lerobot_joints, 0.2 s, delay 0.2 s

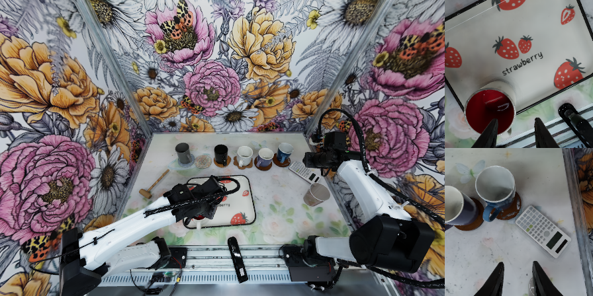R joints -10 81 70 -46 -3 -5, 358 -359 197, 55 -4 -83, -8 -100 0, 32. L joints -55 68 57 -60 -8 -30, 164 112 152, 31 -17 -94, -40 -92 4, 39. Camera -65 58 794, 65 -1 -76, -1 -100 0
{"right_j1.pos": -10.2, "right_j2.pos": 80.5, "right_j3.pos": 69.9, "right_j4.pos": -45.9, "right_j5.pos": -3.4, "right_j6.pos": -5.2, "right_grip.pos": 35, "left_j1.pos": -54.6, "left_j2.pos": 67.9, "left_j3.pos": 56.9, "left_j4.pos": -60.4, "left_j5.pos": -8.4, "left_j6.pos": -30.1, "left_grip.pos": 42}

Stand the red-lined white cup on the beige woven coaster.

{"right_j1.pos": -10.2, "right_j2.pos": 80.5, "right_j3.pos": 69.9, "right_j4.pos": -45.9, "right_j5.pos": -3.4, "right_j6.pos": -5.2, "right_grip.pos": 35, "left_j1.pos": -56.4, "left_j2.pos": 69.0, "left_j3.pos": 52.6, "left_j4.pos": -59.7, "left_j5.pos": -9.6, "left_j6.pos": -33.3, "left_grip.pos": 42}
